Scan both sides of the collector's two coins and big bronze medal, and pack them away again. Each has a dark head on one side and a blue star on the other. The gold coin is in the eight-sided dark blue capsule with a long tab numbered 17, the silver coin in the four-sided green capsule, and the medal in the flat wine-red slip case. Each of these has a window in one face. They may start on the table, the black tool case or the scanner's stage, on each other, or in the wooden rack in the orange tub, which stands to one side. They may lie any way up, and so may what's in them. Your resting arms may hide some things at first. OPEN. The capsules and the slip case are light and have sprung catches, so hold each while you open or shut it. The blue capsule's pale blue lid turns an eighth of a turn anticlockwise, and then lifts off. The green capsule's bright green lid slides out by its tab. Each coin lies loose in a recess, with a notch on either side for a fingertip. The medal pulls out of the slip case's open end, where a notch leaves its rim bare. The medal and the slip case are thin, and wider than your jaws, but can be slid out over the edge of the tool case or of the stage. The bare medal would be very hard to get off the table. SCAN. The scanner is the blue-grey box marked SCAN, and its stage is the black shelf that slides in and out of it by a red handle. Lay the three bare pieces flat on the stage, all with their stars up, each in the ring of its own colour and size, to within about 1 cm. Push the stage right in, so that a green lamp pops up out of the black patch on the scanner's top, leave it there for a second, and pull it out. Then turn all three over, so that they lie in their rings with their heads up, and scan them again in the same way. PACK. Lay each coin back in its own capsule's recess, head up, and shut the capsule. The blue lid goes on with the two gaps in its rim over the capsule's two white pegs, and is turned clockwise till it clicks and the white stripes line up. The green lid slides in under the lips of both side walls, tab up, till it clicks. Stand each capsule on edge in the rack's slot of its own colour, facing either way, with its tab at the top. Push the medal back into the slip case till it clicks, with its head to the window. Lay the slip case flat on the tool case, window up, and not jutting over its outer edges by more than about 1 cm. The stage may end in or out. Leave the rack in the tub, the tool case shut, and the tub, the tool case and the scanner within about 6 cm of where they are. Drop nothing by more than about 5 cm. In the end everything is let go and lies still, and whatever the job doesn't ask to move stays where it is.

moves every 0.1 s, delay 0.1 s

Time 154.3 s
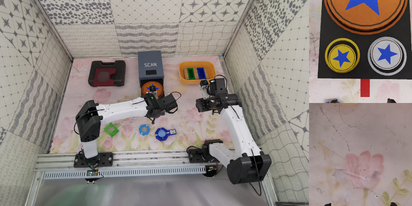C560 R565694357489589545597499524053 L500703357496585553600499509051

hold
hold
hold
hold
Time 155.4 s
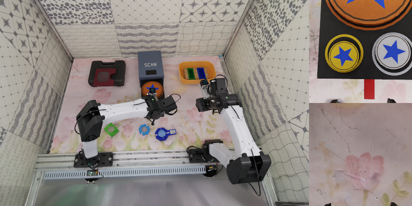C560 R565694358489589545597500525053 L498710356493585552600503509050

L505525507
L507518505499501497500
L507517504499501497500
L505515504499501497500
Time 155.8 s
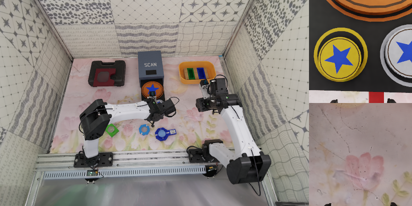C560 R565694358489589545597500525053 L498717357492586551600503509050

L504514504
L503512504
L504508503
L503504502
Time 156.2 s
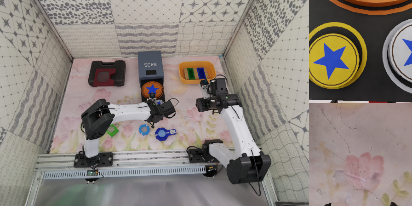C560 R565694358489589545597500525053 L498721358493586551600503509050

L502502502
L506497501500501498500
L509493501501501497500
L509493501501501497500
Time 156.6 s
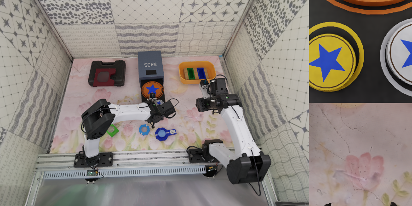C560 R565694358489589545597500525053 L499721358494585552600502509050

L508493502501501497500
L507493503501500497500
L507493503501500497500
L507493503501500497500
L507493503
L506494502
L505495501
L502498501
L502498500
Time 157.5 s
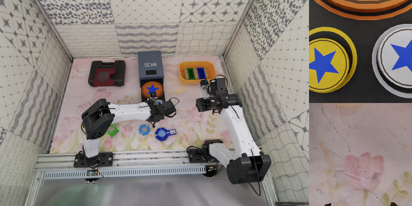C560 R565694357489589545597500525053 L500720359495585552600500509050

hold
L500499500500500500460
L500500499500500500460
L499500499500500500476
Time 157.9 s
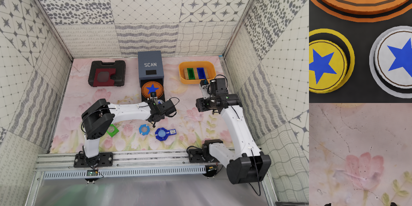C560 R565694357489589545597500525053 L501720359496585553600499508015

L499500500500500500494
L499500500500500500494
L499500499500500500494
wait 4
L499499508
L499498517
L499498531
L499498543
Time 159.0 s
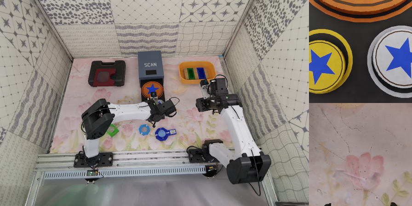C560 R565694357489589545597500525053 L501720360496585552600500508014

L499497553
L499497554
L499497553
L499497552
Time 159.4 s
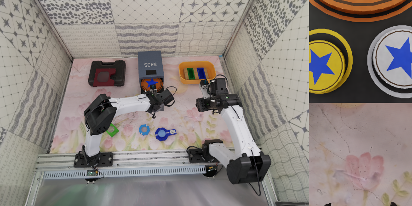C560 R565694357489589545597500525053 L500720376496586551600500508014

L497498552
L496499551501501500490
L496499552
L496498553
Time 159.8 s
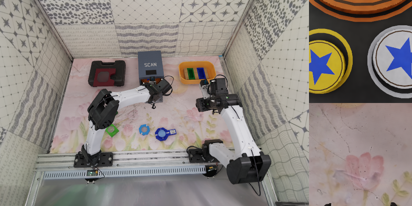C560 R565694357489589545597500525053 L499720388496586551600500508014

L496499552
L496499546
L496499539
L497499533
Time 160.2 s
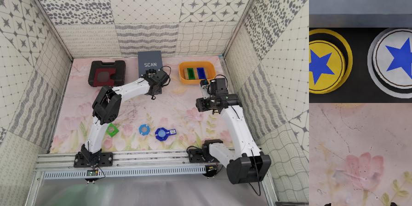C560 R565694357489589545597500525053 L498720401496586551600500508014

L497499528
L497499524
L497499521
L497499520
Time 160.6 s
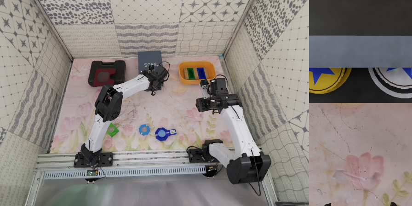C560 R565694357489589545597500525053 L497720406496586551600500508014

L497499520
L497499519
L497499516
L498499513
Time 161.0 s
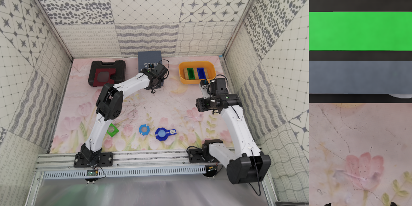C560 R565694357489589545597500525053 L497720408496586551600500508014

L498499512
L499500511
L501501510
L501501511
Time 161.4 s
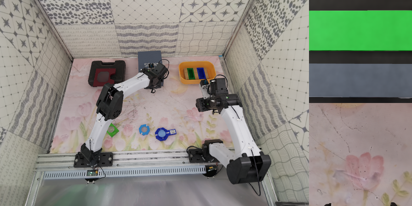C560 R565694357489589545597500525053 L497720408496586551600500508014

L501501511
L501501511
L501501511
L501501510
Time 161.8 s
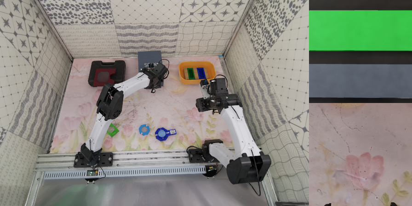C560 R565694357489589545597500525053 L497720409496586550600500508014

L501501509
L501501507
L501501506
L501501505
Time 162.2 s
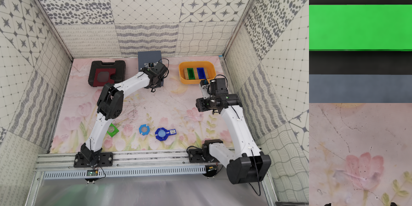C560 R565694357489589545597500525053 L497720410496586551600500508014

L501501504
L501501504
L501501503
L501501503
L501501503
L501501503
L501501503
L501501503
L501501503
L501501503
L501501503
L503498493503500500490
L505495483503501500490
L505496469503501499490
L502497458
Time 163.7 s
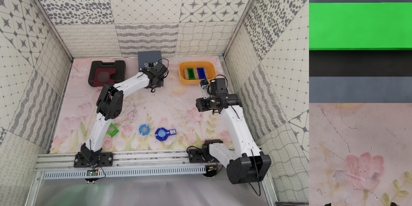C560 R565694357489589545597500525053 L497719409497584554600499508014

L502497445
L502497441
L502497439
L502498438497499500490
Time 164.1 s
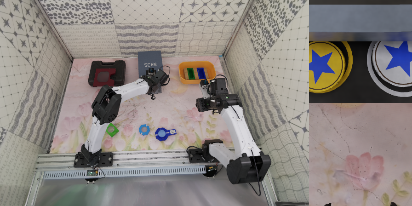C560 R565694357489589545597500525053 L498719396497583556600499508014

L501498437497499500490
L501498437497500500490
L499498435496500501490
L498499435496500501490
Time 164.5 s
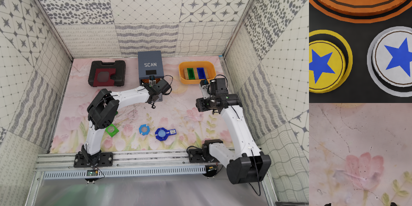C560 R565694357489589545597500525053 L499720384496583556600499508014

L498499437496499501490
L497499440496500501490
L497498448496500501490
L496498454496500501490
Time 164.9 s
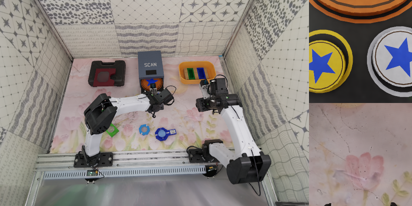C560 R565694357489589545597500525053 L500720372496583556600499508014

L496498459496500501490
L495498464496500501490
L495498465496501501490
L494498467496501501490
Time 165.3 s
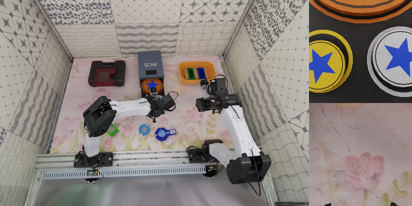C560 R565694357489589545597500525053 L501720366496583556600499508014

L494498468496501501490
L494498469496501501490
L494498472496501501490
L494498475496501501490
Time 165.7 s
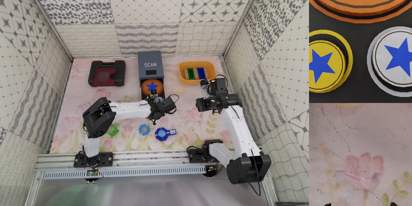C560 R565694357489589545597500525053 L501720363496583556600499508014

L496499479496501501490
L497501481496501500490
L498501482495501500490
L498501482495501500490
L498501481495501500490
L498501482495501500490
L498500481495501500490
L498500482496501501490
L497500484496501501490
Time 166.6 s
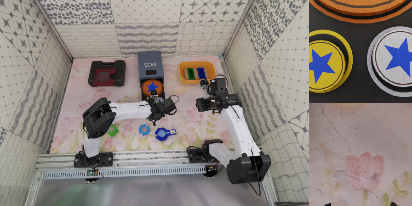C560 R565694357489589545597500525053 L501720362496583556600500509014

L497500488496501500490
L497500493497501500490
L497500496497501500490
L498500497
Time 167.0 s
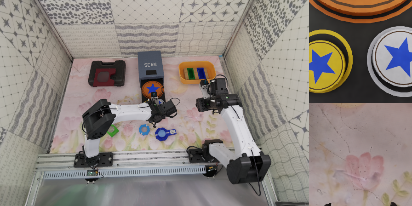C560 R565694357489589545597500525053 L502720360496583555600499509014

L498500498
L498500498
L498500499
hold
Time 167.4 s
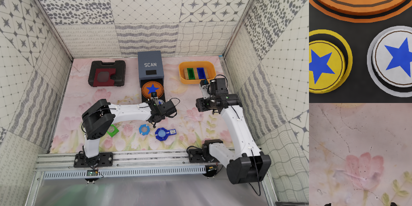C560 R565694357489589545597500525053 L501720359496584554600499508014

hold
hold
hold
hold
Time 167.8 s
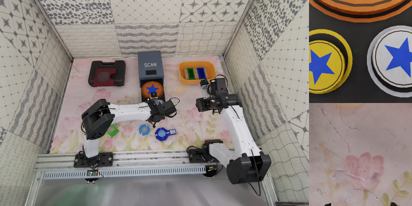C560 R565694357489589545597500525053 L501720359497585553600499508014

L499500501500500500520
L499500501500500500520
L499500501501499501517
L498498509506498502500
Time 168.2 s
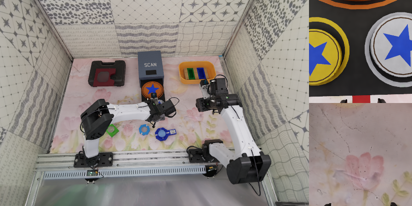C560 R565694357489589545597500525053 L502720356499588547600498506033

L498497510507497502500
L499497511507497502500
L498481508507497501500
L499465504506498501500
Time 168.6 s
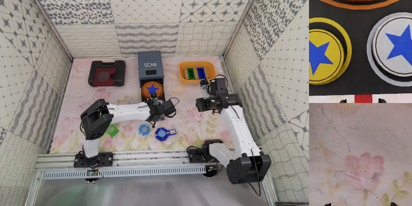C560 R565694357489589545597500525053 L501719357497587550600500506034

L497459506500503501500
L494458510494508501500
L488465513489514503509
L485474514484518505509
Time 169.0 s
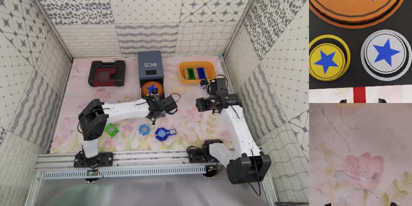C560 R565694357489589545597500525053 L501708360500588548600499502037

L485481511482522506514
L488482507480524506510
L490484505480525505514
L491486505479526506510
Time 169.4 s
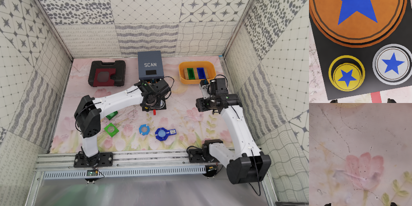C560 R565694357489589545597500525053 L496700365504594534599502484055

L490493505478526507511
L489497504477526508506
L489505499480521507500
L491510494483516507500
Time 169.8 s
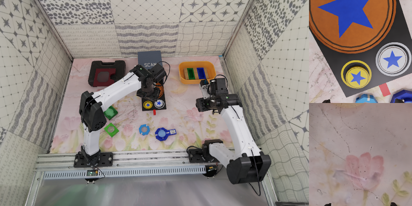C560 R565694357489589545597500525053 L494696371505599515592501462065

L493515491485511506500
L496515494487508505500
L498515498489507504500
L497511500491504503500
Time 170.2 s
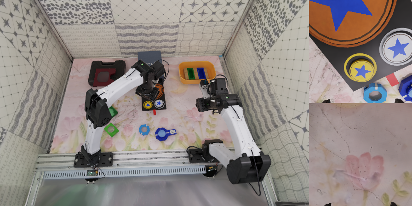C560 R565694357489589545597500525053 L493699369502600506589501454065

L498508500494503502500
L499506499495501501500
L500505499496501500500
L501504500497500500500
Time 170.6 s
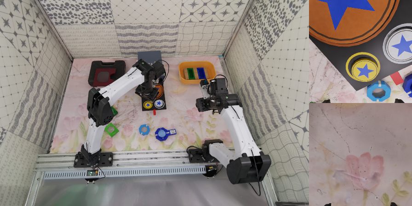C560 R565694357489589545597500525053 L492699369500600503588502452065

L501505501
L501505501
L500504501
hold
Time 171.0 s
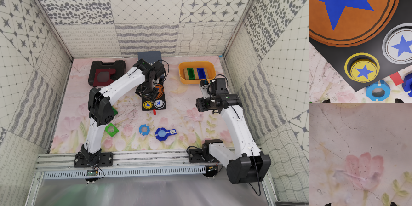C560 R565694357489589545597500525053 L492701369500600501588501452065

hold
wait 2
L503509495
L505519489501501499500
L505528488
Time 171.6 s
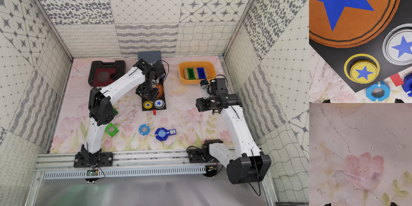C560 R565694357489589545597500525053 L492704369498600499588501452065

L505525492502501498500
L510508499505500494500
L510501503506499493500
L507500502506499494500
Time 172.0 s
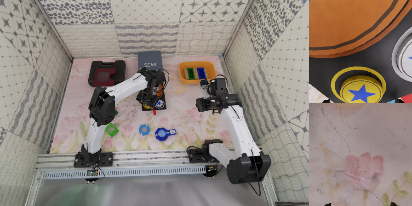C560 R565694357489589545597500525053 L492714366496600497587501451065

L505498500505499495500
L504498499504499496500
L504498499504499496500
L503501498503499497500
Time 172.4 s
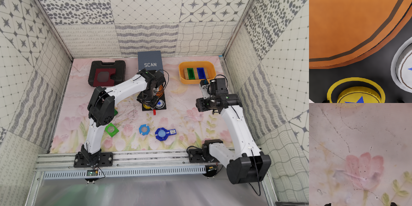C560 R565694357489589545597500525053 L492715367499600499587501451065

L503503498502499498500
L503503498
L503503498
L501503501
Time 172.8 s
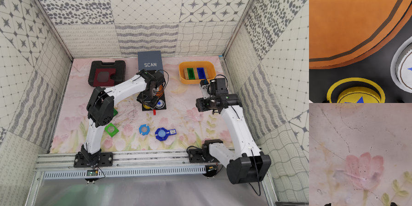C560 R565694357489589545597500525053 L492716367499600499587500451065

L500503503
L500503503
L501503502
L502503502
L502503502501499499469
L501503501501499500469
L500503501501499500483
L500503500500499500495
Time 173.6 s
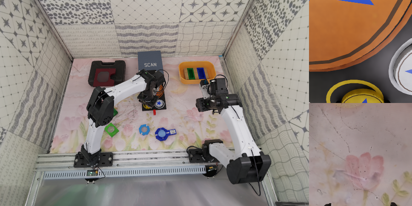C560 R565694357489589545597500525053 L493715367500600500587500451040

L500503500500500500495
L500503499500500500495
L500503499500500500505
L499503499
L499503499
L499503499
L499503499
L499503499
L499503499
L499503499
R492497499505495503500 L499488498
R484495497509489507500 L499473496
R484495497509490507500 L500473497
R480496497510487509506 L501470496498498492500
